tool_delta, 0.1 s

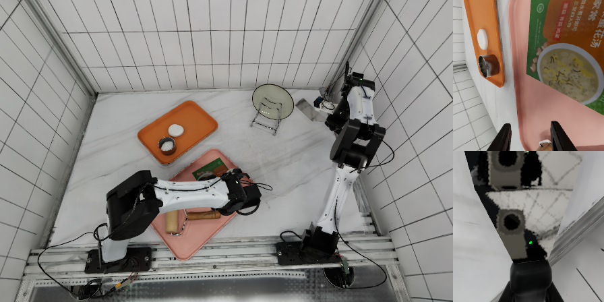R 459 784 599, 10 99 11, 69 -15 71, 28. L -66 755 319, -41 68 60, 44 73 -53, 36. Camera 847, 1 86 52, 100 -1 0

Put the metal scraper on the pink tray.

R484488468503497508481 L492474512501501495501
